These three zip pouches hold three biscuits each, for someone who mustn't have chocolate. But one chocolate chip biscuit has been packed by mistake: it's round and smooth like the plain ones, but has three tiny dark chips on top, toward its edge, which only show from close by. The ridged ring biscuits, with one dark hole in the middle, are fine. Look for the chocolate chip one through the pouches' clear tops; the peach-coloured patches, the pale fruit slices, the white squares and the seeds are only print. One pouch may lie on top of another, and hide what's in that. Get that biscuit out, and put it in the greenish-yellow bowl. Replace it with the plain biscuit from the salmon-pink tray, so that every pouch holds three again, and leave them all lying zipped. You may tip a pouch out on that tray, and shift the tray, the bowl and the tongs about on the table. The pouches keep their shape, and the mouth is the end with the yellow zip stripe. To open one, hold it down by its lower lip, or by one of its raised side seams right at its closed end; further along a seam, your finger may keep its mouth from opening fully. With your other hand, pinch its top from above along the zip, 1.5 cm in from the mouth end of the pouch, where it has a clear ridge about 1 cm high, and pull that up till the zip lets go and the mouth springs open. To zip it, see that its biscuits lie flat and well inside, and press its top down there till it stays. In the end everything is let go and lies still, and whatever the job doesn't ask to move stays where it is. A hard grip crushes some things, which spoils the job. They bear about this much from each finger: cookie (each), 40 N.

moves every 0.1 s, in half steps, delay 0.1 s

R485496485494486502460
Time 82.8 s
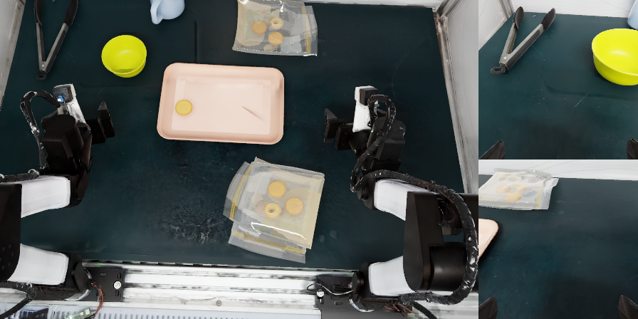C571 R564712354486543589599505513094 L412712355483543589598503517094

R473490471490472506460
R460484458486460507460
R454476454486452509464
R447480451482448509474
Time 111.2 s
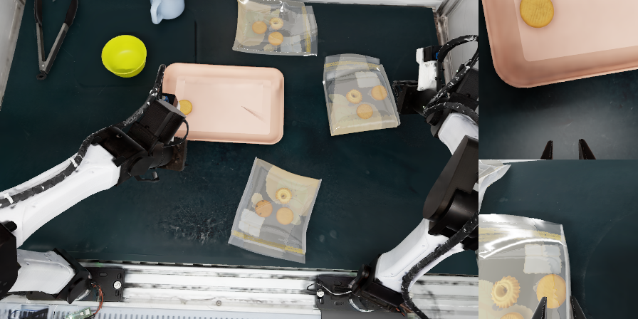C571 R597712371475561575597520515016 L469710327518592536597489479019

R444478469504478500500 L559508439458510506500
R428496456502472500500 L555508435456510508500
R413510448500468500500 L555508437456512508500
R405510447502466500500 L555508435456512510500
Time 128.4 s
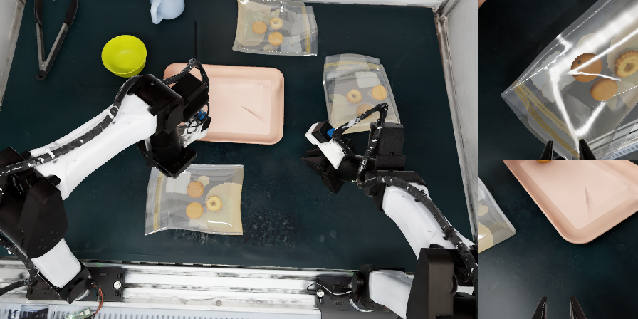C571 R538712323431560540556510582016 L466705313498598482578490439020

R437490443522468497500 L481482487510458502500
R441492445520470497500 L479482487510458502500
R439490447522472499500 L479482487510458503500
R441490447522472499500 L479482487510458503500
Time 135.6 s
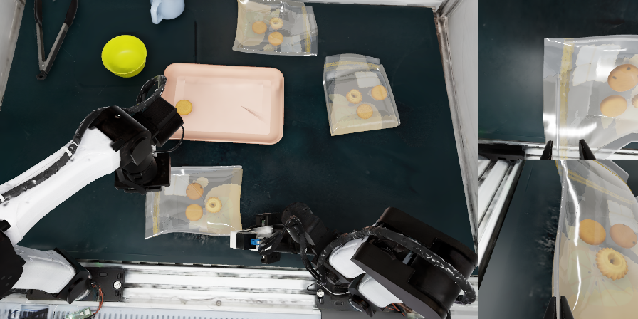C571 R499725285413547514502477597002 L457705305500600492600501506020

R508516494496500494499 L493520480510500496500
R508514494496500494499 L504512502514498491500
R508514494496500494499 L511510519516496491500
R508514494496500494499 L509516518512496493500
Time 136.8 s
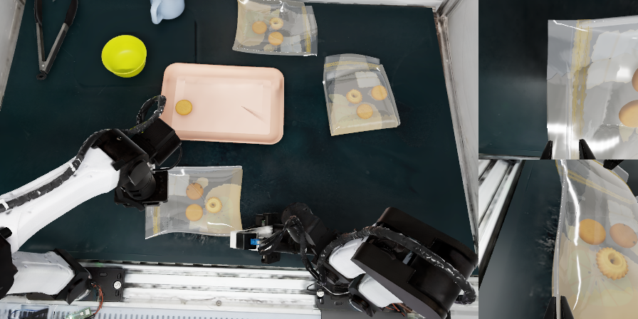C571 R499725285413548514502477597002 L455714300500600494600500505020

R508514494496500494499 L500506510506496498500
R508514494496500494499 L500506510506496498500
R508514494496500494499 L500506508506496498480
R508514494496500494499 L500506508506496498480
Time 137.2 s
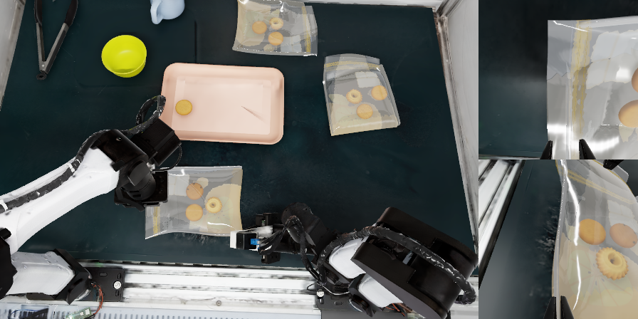C571 R499725285413548513502477597002 L455714300502600494600499505014

R508514494496500494499 L492506508506496504493
R508514494496500494499 L496506506
R508514494496500494499 L496506506506496500500
R508514494496500494499 L496506508506496500500
R508514494496500494499 L496506508506496500499
R508514494496500494499 L496506508504496500499
R508514494496500494499 L496506508504496500499
R508514494496500494499 L496506506504496500499
R508514494496500494499 L498506506
R508514494496500494499 L498506506
R508514494496500494499 L496506506
R508514494496500494499 L496506506
R508514494496500494499 L504488504502498506499
R508514494496500494499 L510468502501500512499
R508514494496500494499 L510456503499498520499
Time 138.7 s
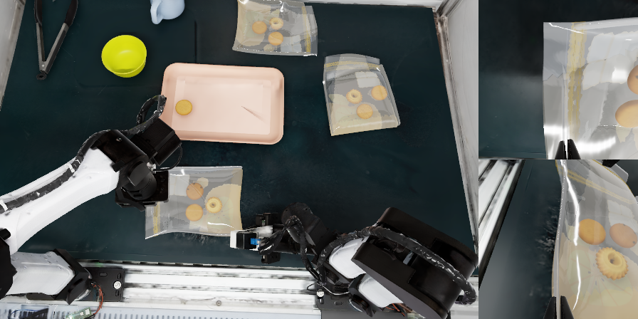C571 R499725285413548514503477597002 L456714300500600494600500504002

R506514494496500494499 L512448503499496524499
R508516494498500494499 L512452501499496524499
R508516494498498494499 L510458500499494522499
R506514494498498494499 L506468500499494514499
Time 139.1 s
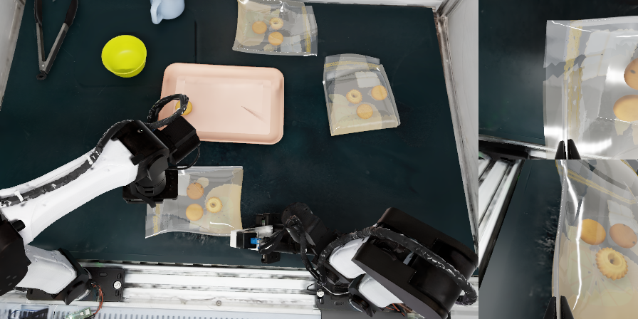C571 R499725285413548514503478597002 L458708301487599494599513503002

R506514496 L502480498500494508499
R508516494498498494499 L498486498
R506516494498498494499 L498488498
R506514494498498494499 L498488498
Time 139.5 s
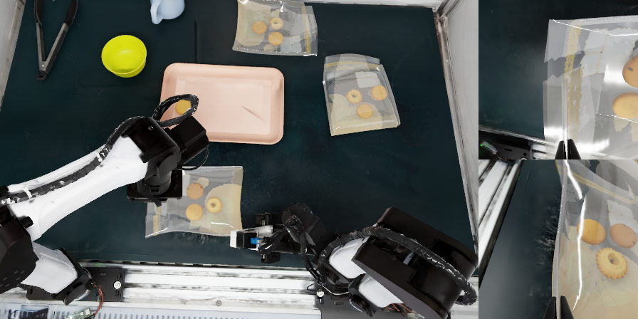C571 R499725285413548514503478597002 L459707301483598494598518504002

R508514494498498494499 L500488498
R508516494498498494499 L498488500
R506516494498498494499 L498490500
R506516494498500494499 L500494500
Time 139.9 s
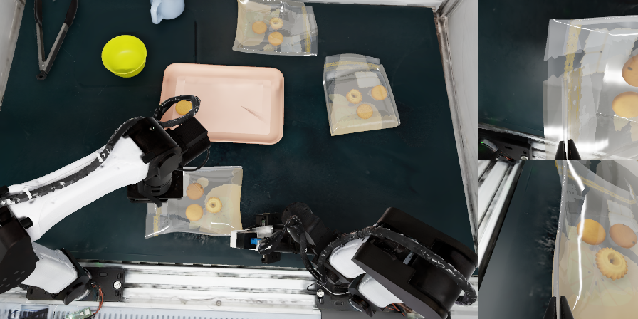C571 R499725285413547513503477597002 L459706300482598494598519504002

R506516494498500494499 L498494500
R508516494498500494499 L498494500
R506514496498500494499 L498496502
R506514496498500494499 L498496502
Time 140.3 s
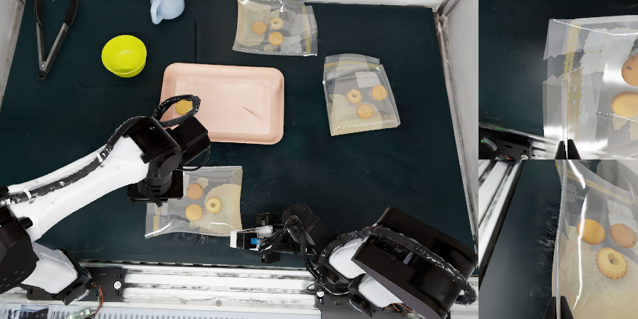C571 R499725285413547513503477597002 L459706300482598494598519505002

R506514496498500494499
R508516494498500494499
R508516494498500494499 L500500500500500500525
R506516494498500494499 L500504500500502500525
R506514496498500494499 L498484498502502500518
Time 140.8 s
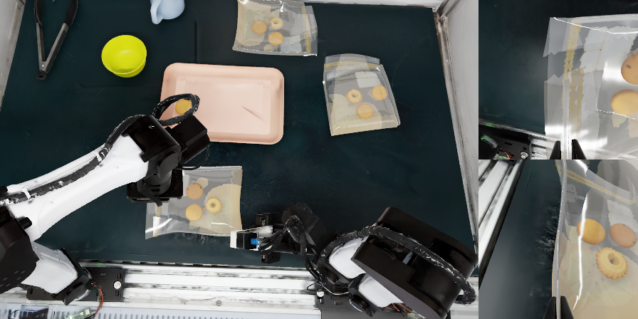C571 R499725285413547513502477597002 L459705300482598492598519506017

R506514496498500494499 L500464498
R506514496496500494499 L490444500504504498500
R506514496496500494499 L478434499504504498500
R496488502504498502499 L477454515508510498529
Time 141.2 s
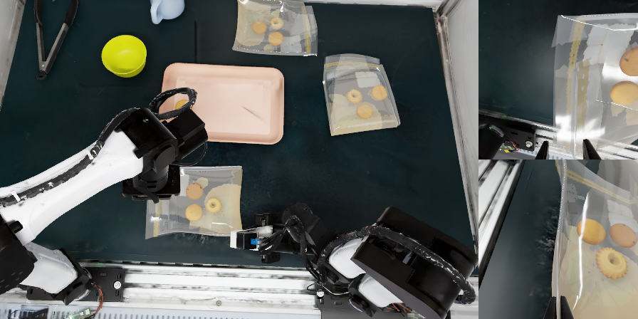C571 R499725285413547513502477597002 L458698300482598492598518507026

R485460511511498511499 L484478531514518499529
R473434519517496519499 L494498548518524499516
R471434521519496521499 L508512574526530499500
R469436524519496523499 L519520597534536494500
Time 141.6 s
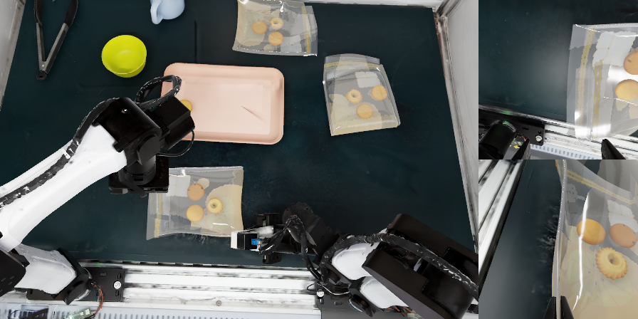C571 R500725285414549513502477597002 L454692303483598496598517505055

R465436526519496523499 L525524599536534492500
R465436526519498523499 L531530607538536492500
R465436524519498525499 L534534612538536492500
R467438524519498525499 L531538605536534494500
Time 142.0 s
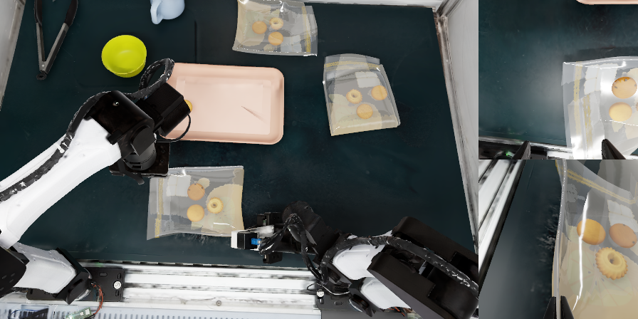C571 R500724285414549513501477597002 L455693313488599509599512496055

R465416524519498525499 L531542607536536494500
R465394524519498525499 L533542608538536494500
R467386524519498525499 L533538602536534494500
R469378524519496525499 L535538608538534492500
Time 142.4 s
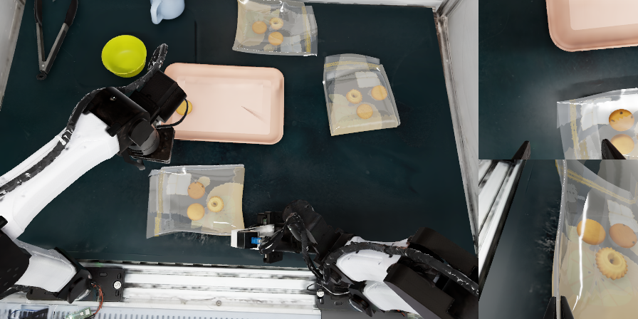C571 R500721285414549514502476597002 L457696325494597522599509486055

R475384521515496519499 L536536614538536490500
R479390521513496517499 L535534606536534490500
R492386530515496517499 L539532604535534488500
R508388542515496515499 L545532602535534486500
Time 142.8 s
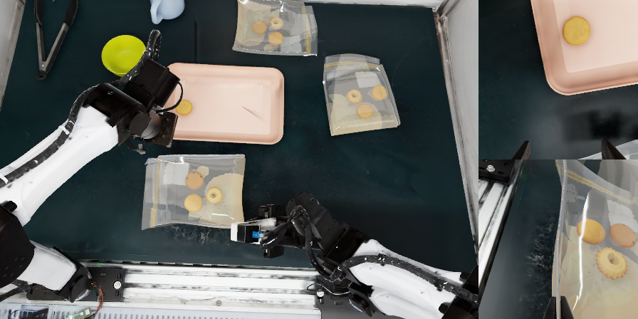C571 R500711288414548516504475597002 L458700338501594533597507476055

R516384545515494515499 L545530602535534484500
R522392549517490513499 L545530602535534482500
R528404549517486511499 L545526602535534482500
R535416552517486511499 L547524602537536482500
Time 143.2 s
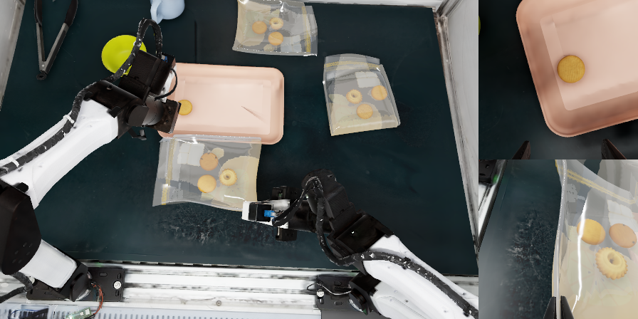C571 R509703297417552521510477597002 L461704351513589543594503465055

R516426535519484513499 L542518578531530486500
R514432537523482513499 L542516578531530484500
R520434545525482513499 L542516580533530482500
R533432566527486511499 L543520590535532480500
